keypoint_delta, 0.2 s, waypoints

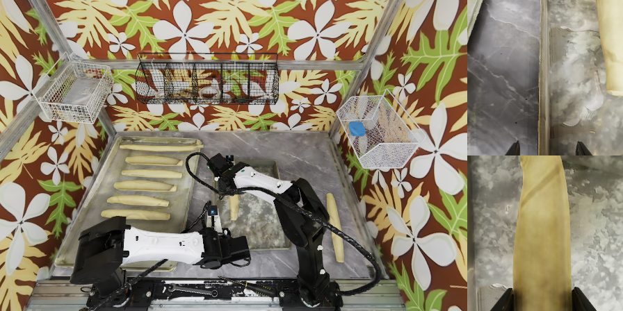R -1 805 482, 5 90 43, 100 -8 6, 41. L -63 798 298, -6 74 67, 100 0 9, 43. Camera 881, 0 78 63, 100 0 0

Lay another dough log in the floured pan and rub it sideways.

R499510504540500497459506493 L501514498493501499502500500
